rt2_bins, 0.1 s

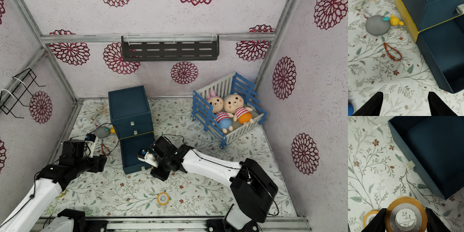R 214 4 103, 18 46 -87, 94 -35 1, 53. L 255 263 133, 63 -10 -77, -16 -99 -1, 64. Camera -139 -80 884, 64 0 -76, -1 -100 -1

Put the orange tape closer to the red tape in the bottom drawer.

0 146 141 128 127 128 128 142 122 115 126 129 129 116 84
